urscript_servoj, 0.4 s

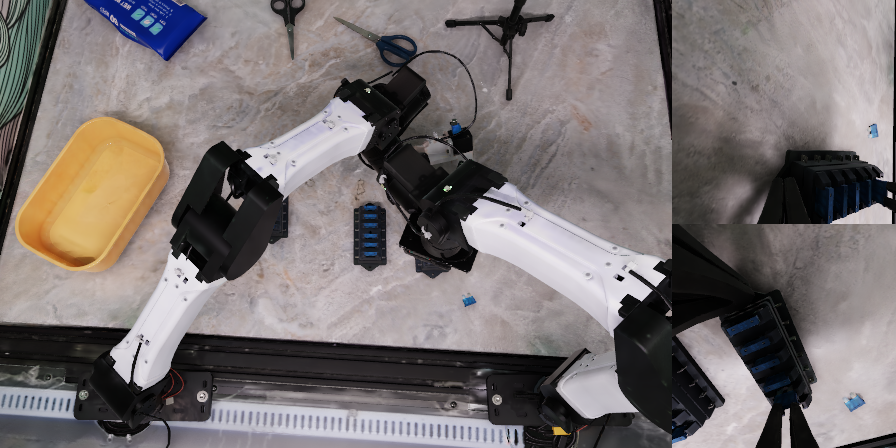R joints 42 93 60 -57 4 65, 212 -130 55, 6 -6 -100, -39 -92 3, 5. L joints -42 145 119 -57 44 27, 295 -127 19, -40 -57 -72, -83 -12 55, 0. Camera -2 -5 845, 31 3 -95, 1 -100 -3
servoj([0.7297, 1.6271, 1.0512, -0.9978, 0.0748, 1.1306]) # right
rq_move(242) # right
servoj([-0.7417, 2.5359, 2.0726, -0.9868, 0.7628, 0.4658]) # left
rq_move(255) # left

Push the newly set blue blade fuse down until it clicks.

servoj([0.7324, 1.6758, 0.9969, -1.0057, 0.0543, 1.1336]) # right
rq_move(245) # right
servoj([-0.7390, 2.5604, 2.0495, -0.9937, 0.7055, 0.4654]) # left
